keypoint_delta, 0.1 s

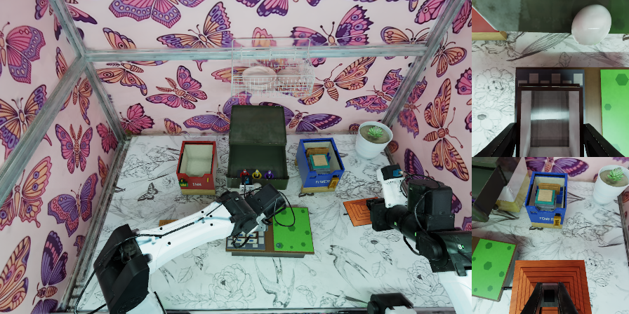R 348 632 361, -11 67 74, 99 0 15, 16. L 21 745 383, 3 86 50, 100 -1 -4, 65. Camera 906, -1 77 64, 100 1 0

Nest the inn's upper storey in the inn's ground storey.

R500500500506500501493500500 L500508500495501499506500499
